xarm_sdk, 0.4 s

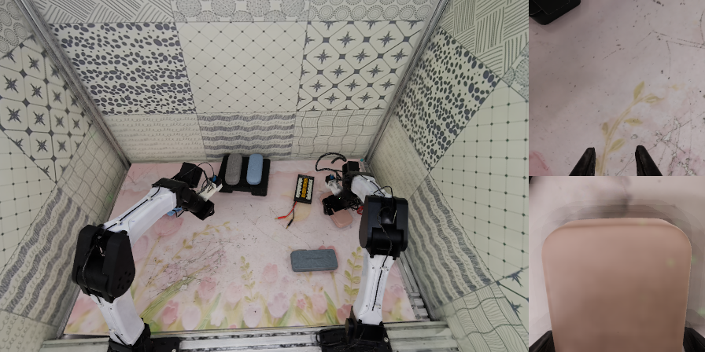R 456 -354 22, 18 7 -98, 32 -95 -1, 91. L 409 144 115, 28 -26 -92, -64 -77 2, 30. Camera -79 -31 898, 63 -3 -77, -4 -100 1
right.set_servo_cartesian([455.7, -354.1, 21.7, -179.7, -11.1, 18.8])
right.set_gripper_position(845)
left.set_servo_cartesian([409.3, 144.2, 114.6, 178.8, -22.4, -39.0])
left.set_gripper_position(279)

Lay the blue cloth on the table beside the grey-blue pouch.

right.set_servo_cartesian([455.7, -353.9, 21.7, -179.7, -11.2, 18.8])
left.set_servo_cartesian([437.7, 214.1, 119.2, 179.8, -21.2, -29.2])
left.set_gripper_position(273)
